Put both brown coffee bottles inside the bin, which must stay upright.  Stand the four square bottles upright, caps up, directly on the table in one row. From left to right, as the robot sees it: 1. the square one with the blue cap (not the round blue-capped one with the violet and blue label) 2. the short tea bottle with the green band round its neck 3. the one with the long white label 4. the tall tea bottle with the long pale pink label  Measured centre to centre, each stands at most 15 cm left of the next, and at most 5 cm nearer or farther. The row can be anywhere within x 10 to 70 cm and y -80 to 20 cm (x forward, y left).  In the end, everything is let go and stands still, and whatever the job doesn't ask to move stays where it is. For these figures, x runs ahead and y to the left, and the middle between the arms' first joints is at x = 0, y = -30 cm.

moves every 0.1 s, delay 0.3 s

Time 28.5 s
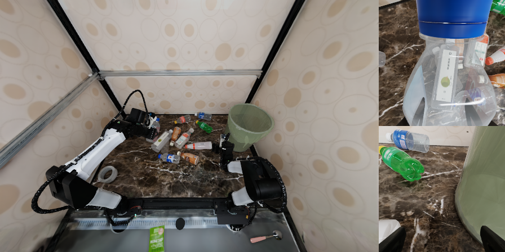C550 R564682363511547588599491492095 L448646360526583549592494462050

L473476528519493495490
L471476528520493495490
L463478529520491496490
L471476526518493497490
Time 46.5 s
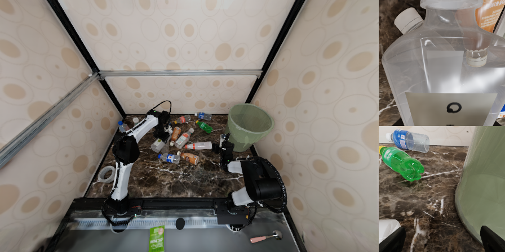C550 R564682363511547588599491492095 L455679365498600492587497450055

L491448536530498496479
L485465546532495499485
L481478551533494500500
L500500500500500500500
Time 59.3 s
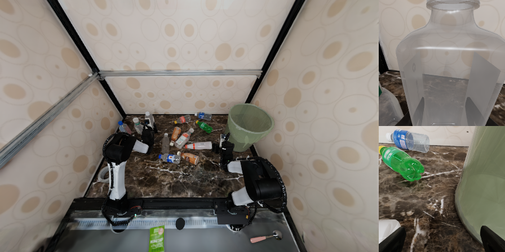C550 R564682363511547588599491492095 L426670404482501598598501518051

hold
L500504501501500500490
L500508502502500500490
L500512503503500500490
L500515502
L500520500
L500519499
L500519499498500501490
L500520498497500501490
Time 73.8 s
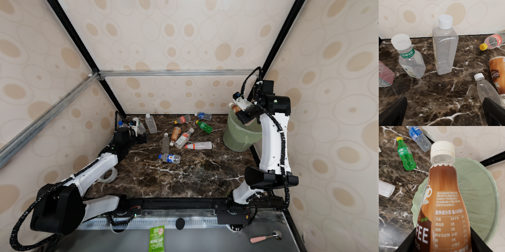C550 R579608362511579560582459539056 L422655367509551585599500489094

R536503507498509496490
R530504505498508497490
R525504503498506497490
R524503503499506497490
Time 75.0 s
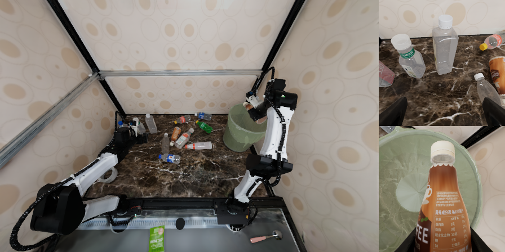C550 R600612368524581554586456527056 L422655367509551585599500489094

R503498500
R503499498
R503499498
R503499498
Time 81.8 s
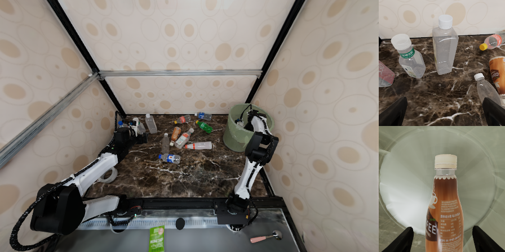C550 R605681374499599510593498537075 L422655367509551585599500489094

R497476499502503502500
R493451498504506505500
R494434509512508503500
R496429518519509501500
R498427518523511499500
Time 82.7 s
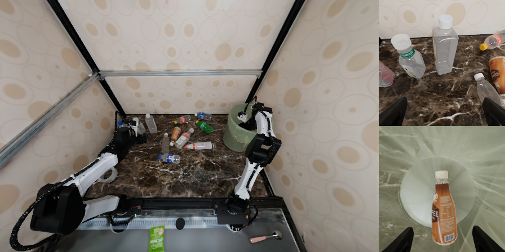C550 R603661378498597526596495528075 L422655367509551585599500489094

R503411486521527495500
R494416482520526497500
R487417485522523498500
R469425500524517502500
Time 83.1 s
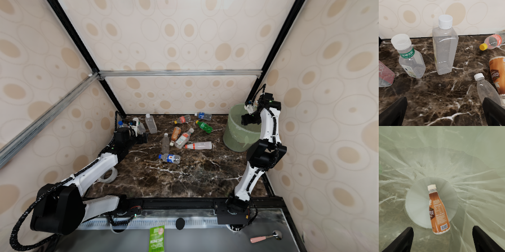C550 R604639379509589544599487507075 L422655367509551585599500489094

R456433512525512504500
R453451519521508506500
R458463521518506507500
R465470520516506507500
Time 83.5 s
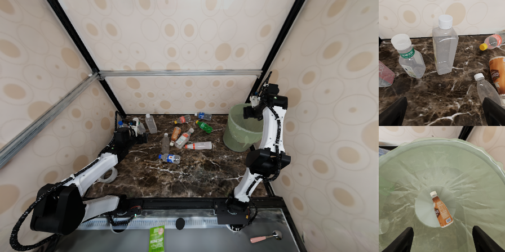C550 R595620377515581557599488491075 L422655367509551585599500489094

R476472517515506505500
R473474517514506505492
R469476517513506506492
R463478518513506508495
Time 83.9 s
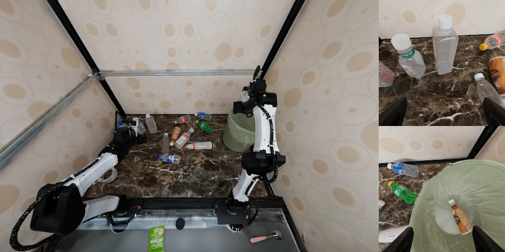C550 R579617382508578562599497490075 L422655367509551585599500489094

R471479517512506507500
R473488518510507507500
R473496518507508507500
R467502520506508508500
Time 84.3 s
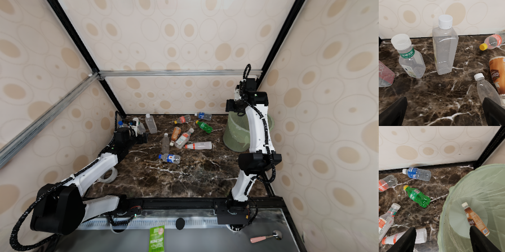C550 R569615384504576565599503490069 L422655367509551585599500489094

R472504518505507507500
R474508518504508507500
R475511518503510508500
R471514520502511508500
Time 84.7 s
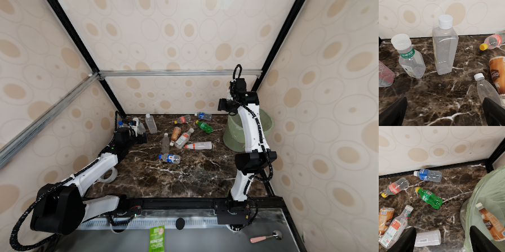C550 R556618386499577564599511488069 L422655367509551585599500489094

R475511518503509507500
R477514518503510507500
R478514518503512507500
R474518519503512507500
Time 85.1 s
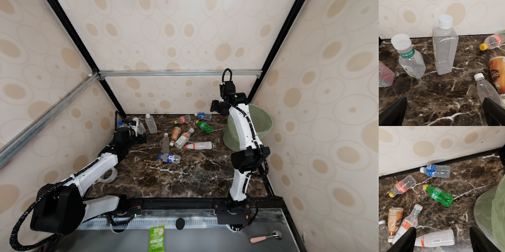C550 R546626389497580560597516483069 L422655367509551585599500489094

R477516518503511505500
R478519518502511505500
R480519518502513505500
R477523518502514506500
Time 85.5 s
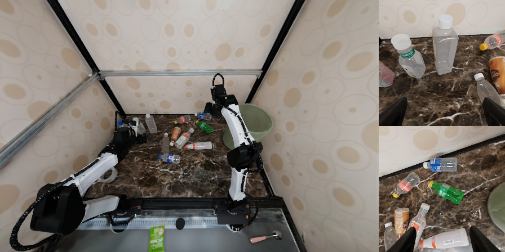C550 R538634390496583556595521476069 L422655367509551585599500489094

R481517516503512505500
R480518515504512504500
R480520515503512504500
R477526515502513504500
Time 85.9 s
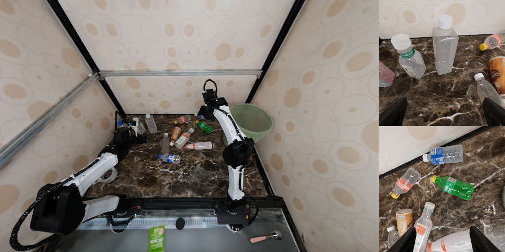C550 R530643392497586551592523468069 L422655367509551585599500489094

R481523514502511503500
R481523513503511503500
R481522512504512503500
R479526512503512503500
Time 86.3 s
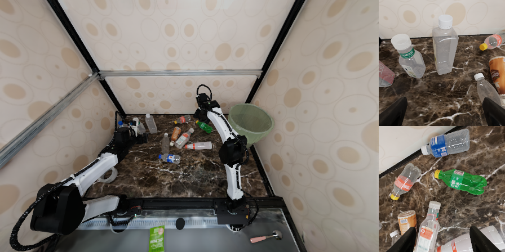C550 R523653393498588547589524460069 L422655367509551585599500489094

R482524511503511502500
R484522510503510502500
R487516509504510502500
R489512509505510501500
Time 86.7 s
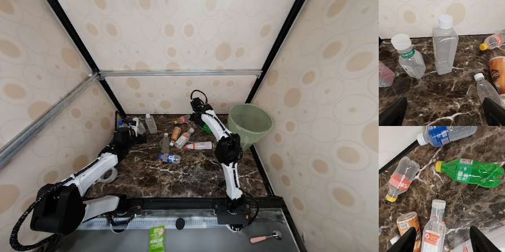C550 R517662393499590544585524453069 L422655367509551585599500489094

R490511509504509501500
R491511508504507500500
R493509508504507500500
R494504509505506500500
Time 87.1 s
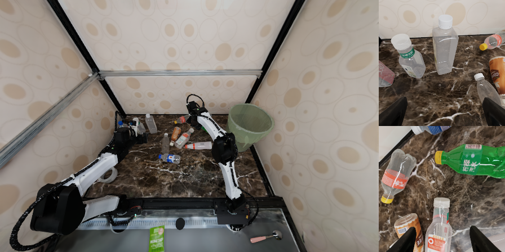C550 R512668393499590543582525448069 L422655367509551585599500489094

R495503509505506500500
R496502509505505500500
R498498508505504500500
R500493507505502499500
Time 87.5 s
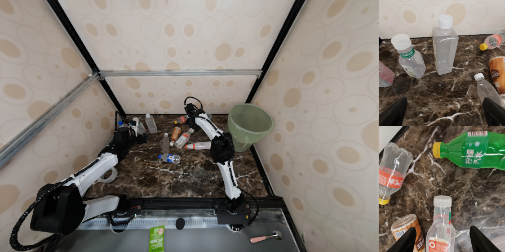C550 R510672393500591541580525445069 L422655367509551585599500489094

R500492507505502499500
R500493507505502499500
R500493507505502499500
R500493507505502499500
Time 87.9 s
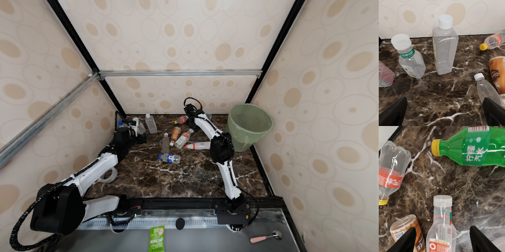C550 R510673393500591541579525444069 L422655367509551585599500489094

R500493507505502499500
R500492507505502499500
R500493506505502499500
R499493506504502500500
R499494505503501500500
R500495503
R500496502
R500498501
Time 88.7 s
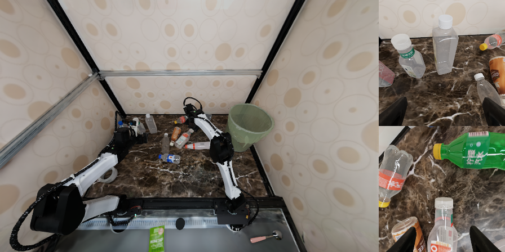C550 R510672394502590543579525444069 L422655367509551585599500489094

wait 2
R499511508500502501500
R499524516500503501500
R500527516500503500500
R501539513497502499500
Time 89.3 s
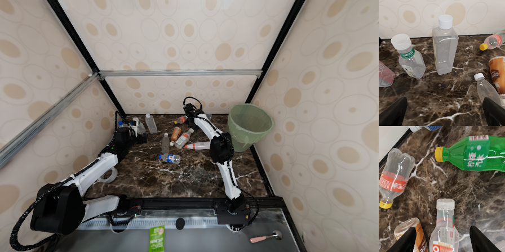C550 R510671395502590545578526444069 L422655367509551585599500489094

R501539510496500498500
R500531509497500499500
R501527508
R502524506498500499500
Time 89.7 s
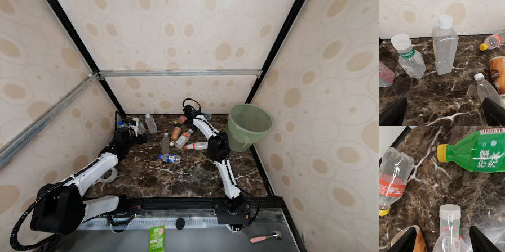C550 R508679399502590544578526443069 L422655367509551585599500489094

R502522506
R503521505
R504520503497500499500
R504518501497500498500
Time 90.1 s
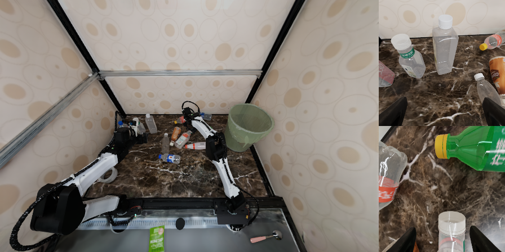C550 R507685400503590543578525443069 L422655367509551585599500489094

R505518500497500498500
R506519498496500498500
R506517498496500498500
R506516496496500498500
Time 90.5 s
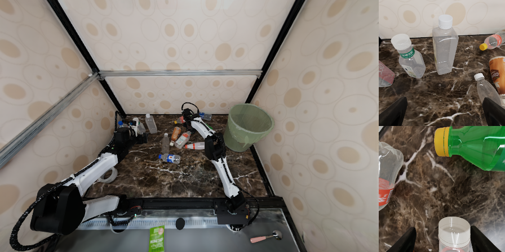C550 R507689401503590542578525442069 L422655367509551585599500489094

R506514495496500498500
R506511495496500498500
R506511495496500498500
R506511495496500498500
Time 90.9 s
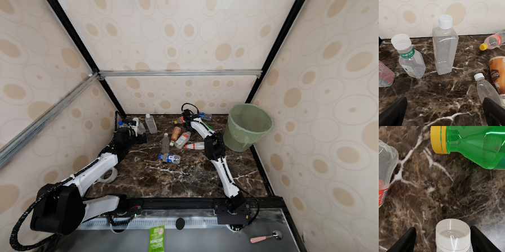C550 R507690401503591542578524442069 L422655367509551585599500489094

R506511495496500498500
R507511495496500498500
R506511495496500498500
R505510496497500498500
R505508497
R504505499
R503502499
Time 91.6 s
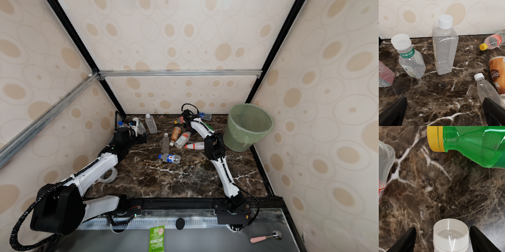C550 R507692400504592540578522442069 L422655367509551585599500489094

R502501500
hold
hold
hold
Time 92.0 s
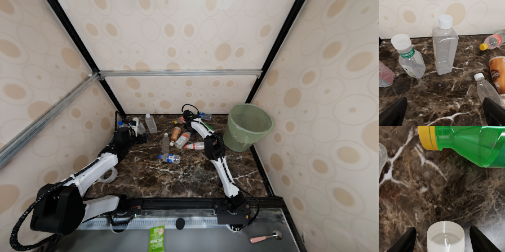C550 R508693400505592539578521441069 L422655367509551585599500489094

R500500500500500500460
R500500500500500500460
R500500500500500500460
R500500500500500500462
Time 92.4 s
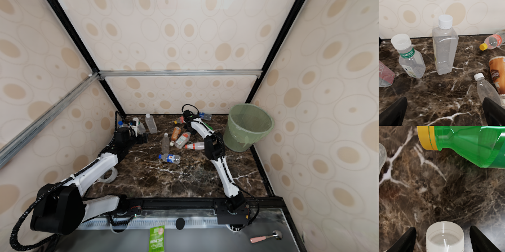C550 R508693400505592539579520442050 L422655367509551585599500489094

R500500500500500500462
R500500500500500500462
R504490496
R508481493
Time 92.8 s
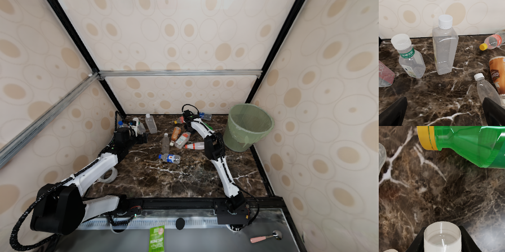C550 R508693400505592539579520442039 L422655367509551585599500489094

R507469495502499501490
R506458497504499502490
R499442502509497505490
R491426507515496507490
R483413512520493509490
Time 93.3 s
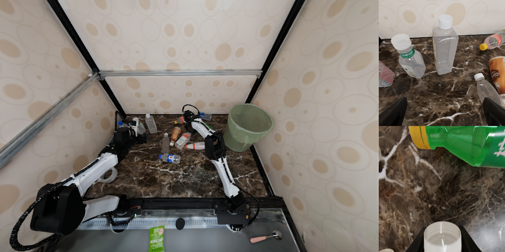C550 R510693398506593537579518441039 L422655367509551585599500489094

R483426512518494509490
R480428514520493509490
R472430516522490509490
R462424519526487509490
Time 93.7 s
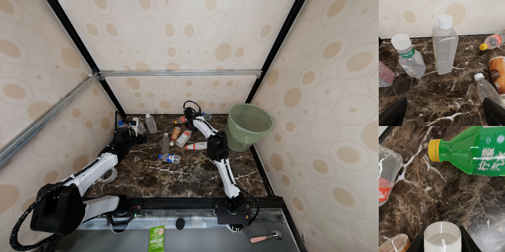C550 R510681399503590544580524445039 L422655367509551585599500489094

R464430516523489509490
R459423516526488509490
R469432512522491508490
R465422515526490509490
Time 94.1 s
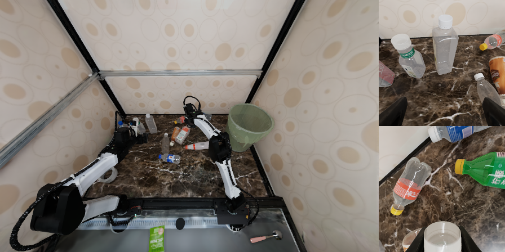C550 R506671403497583555583533455039 L422655367509551585599500489094

R473428512522492509490
R466422514527490508490
R472429510523492508490
R464422512527490508490
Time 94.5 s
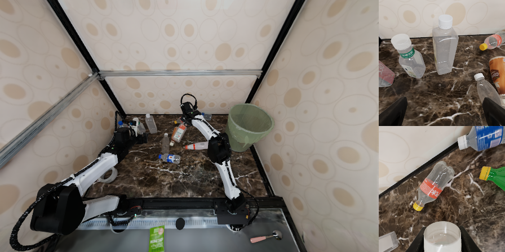C550 R498664407489575565586541468039 L422655367509551585599500489094

R471429508523492508490
R467424511527491507490
R474430508523493507490
R469425510527492507490
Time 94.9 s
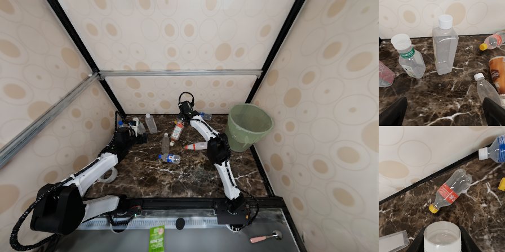C550 R492658409484567572587544479039 L422655367509551585599500489094

R475432507523494507490
R470424508528493507490
R476432505524494507490
R472426506528493506490
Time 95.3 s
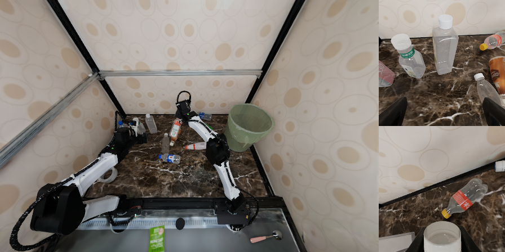C550 R485652412478556580588546492039 L422655367509551585599500489094

R471423506530493505490
R475431504526494505490
R474429503529494505490
R473431503531494504490
